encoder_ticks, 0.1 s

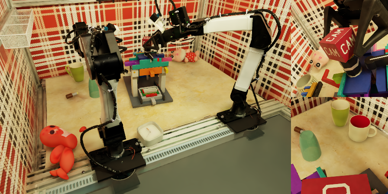R joints 39 86 74 -11 -10 -6, 354 14 297, 60 69 -40, 76 -65 1, 79. L joints 2 85 67 -16 81 61, 334 154 313, 16 -98 -9, -89 -10 -45, 50. Camera -517 394 640, 75 -32 -58, -39 -92 0
2489,3022,2885,1919,1932,1984,79,2075,3010,2805,1863,2968,2747,50

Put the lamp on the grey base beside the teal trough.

2487,3024,2893,1918,1929,1988,80,2075,3010,2805,1863,2968,2747,50
